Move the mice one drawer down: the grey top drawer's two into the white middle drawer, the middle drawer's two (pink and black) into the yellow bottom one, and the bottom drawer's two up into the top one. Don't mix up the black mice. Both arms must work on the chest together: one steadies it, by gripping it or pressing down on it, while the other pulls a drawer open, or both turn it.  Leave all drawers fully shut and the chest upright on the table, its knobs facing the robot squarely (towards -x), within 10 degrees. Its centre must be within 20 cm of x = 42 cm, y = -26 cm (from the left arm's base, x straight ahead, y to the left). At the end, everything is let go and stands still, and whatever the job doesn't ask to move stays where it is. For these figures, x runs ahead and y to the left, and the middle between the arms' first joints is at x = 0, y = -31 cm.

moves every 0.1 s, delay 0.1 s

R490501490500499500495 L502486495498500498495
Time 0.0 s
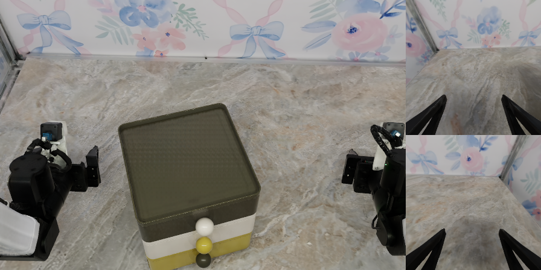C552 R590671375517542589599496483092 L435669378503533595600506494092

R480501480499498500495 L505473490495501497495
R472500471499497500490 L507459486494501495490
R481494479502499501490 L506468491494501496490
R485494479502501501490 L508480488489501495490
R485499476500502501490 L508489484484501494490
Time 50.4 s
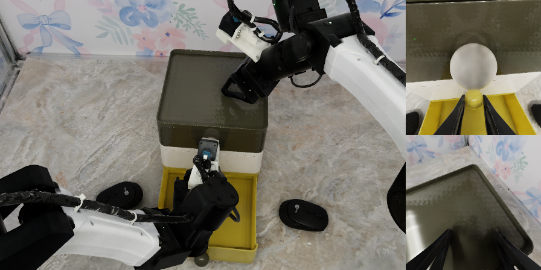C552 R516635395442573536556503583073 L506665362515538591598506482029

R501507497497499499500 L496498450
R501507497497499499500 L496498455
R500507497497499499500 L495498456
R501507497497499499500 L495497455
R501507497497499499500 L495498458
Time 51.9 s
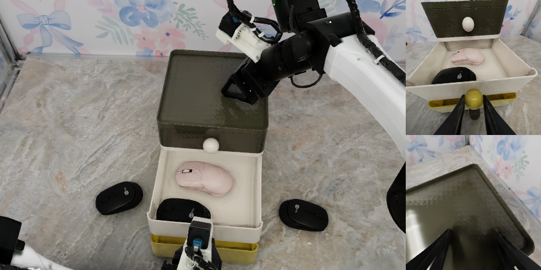C552 R516635394442574535556504583073 L502665325515537592598506481029

R501507499 L496496491
R501507499 L497496494501499500521
R500507499 L497496495501499500521
R501507499 L496497496501499501513
R501507499 L491501498501499504500
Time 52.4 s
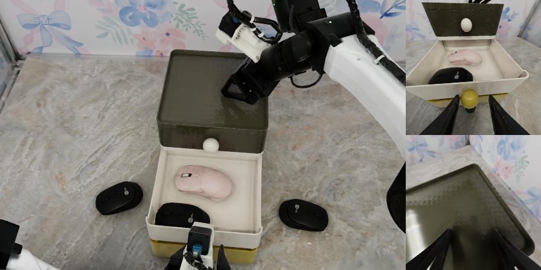C552 R516635394442574535556504583073 L504663322517538591598502481049

R501507499 L490501499502499505500
R501507499 L492500500502499504500
R501507499 L493497495502500503500
R500507499 L494495490
R501507499 L496493488
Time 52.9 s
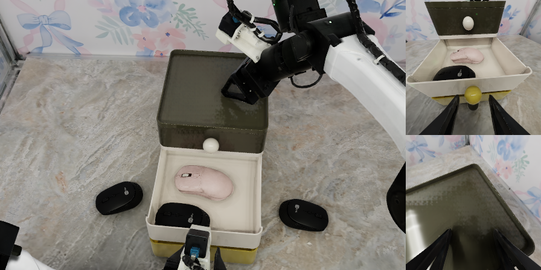C552 R516635394442574535556504583073 L502664320516538591598505481049

R501507499 L497491490
R501507499 L497492493
R501507499 L496494494
R501507499 L496495493
R501507499 L496495493
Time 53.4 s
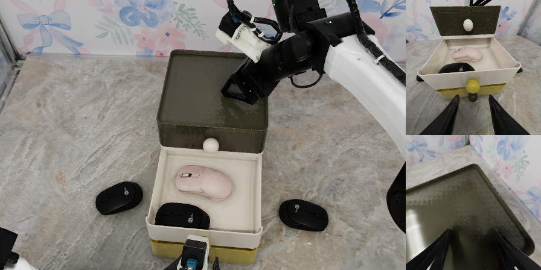C552 R516635394442574535556504583073 L501662316516538591598504481049

R501507499 L497495495
R501507499 L497496498
R500507499 L497497501
R501507499 L498498501
R501507499 L500497501
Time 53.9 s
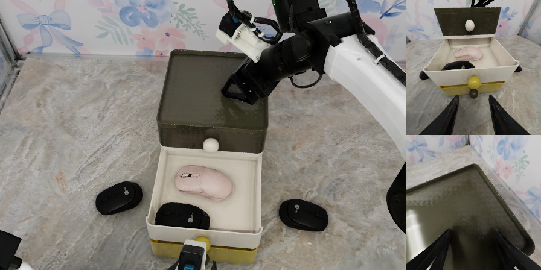C552 R516635394442574535556504583073 L500661314516538591598504482049

R501507499 L500497501
R501507499 L501498501
R501507499
R501507499
R500507499
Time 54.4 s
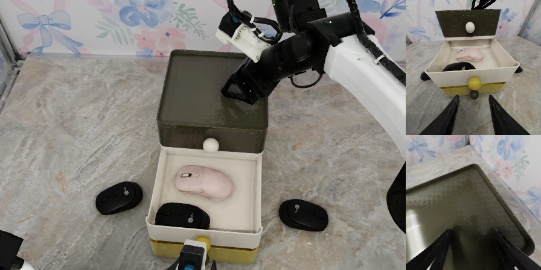C552 R516635394442574535556504583073 L500661314515537592598505482049

R501507499
R501507499
R501507499
R501507499
R501507499 L502492501495505504518
R501507499 L504485502491510509518
R501507499 L506479503486515511509
R501507499 L507479505483518513500
